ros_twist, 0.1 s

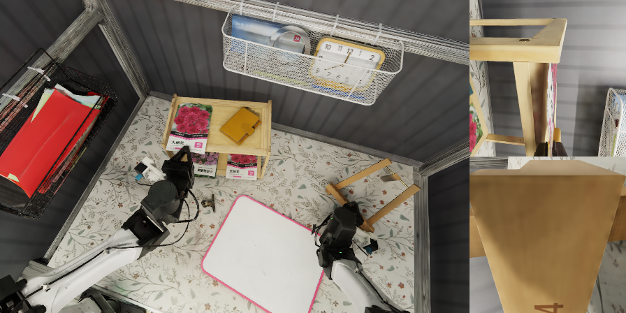R 508 -318 45, 79 -44 -43, -35 27 -90, 19. L 460 214 227, 97 18 -14, 14 2 99, 3. Camera 232 -1 807, 40 13 -91, 30 -95 0

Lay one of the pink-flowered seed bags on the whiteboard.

right_twist: {linear: {x: -0.037, y: 0.021, z: 0.001}, angular: {x: -0.01, y: -0.02, z: 0.28}}
right_gripper: {position: 0.006}
left_twist: {linear: {x: -0.042, y: -0.009, z: 0.054}, angular: {x: 0.04, y: -0.16, z: 0.01}}
left_gripper: {position: 0.000}
